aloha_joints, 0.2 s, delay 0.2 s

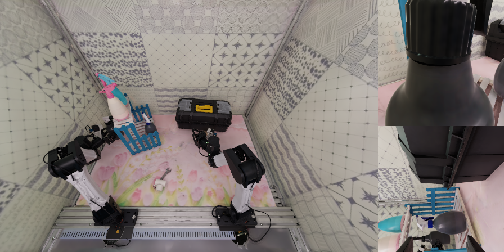R joints 20 110 40 66 -17 88, 442 -97 134, 80 59 -8, -6 -5 -100, 50. L joints 36 128 62 65 67 2, 478 459 120, 86 -52 0, -52 -86 -1, 66. Camera -47 -60 802, 64 -1 -77, 0 -100 0
[0.623, 2.241, 1.084, 1.133, 1.167, 0.038, 0.71, 0.342, 1.924, 0.703, 1.144, -0.304, 1.537, 0.54]

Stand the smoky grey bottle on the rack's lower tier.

[0.563, 2.239, 1.068, 1.146, 1.095, 0.028, 0.26, 0.430, 1.983, 0.804, 1.091, -0.091, 1.562, 0.45]
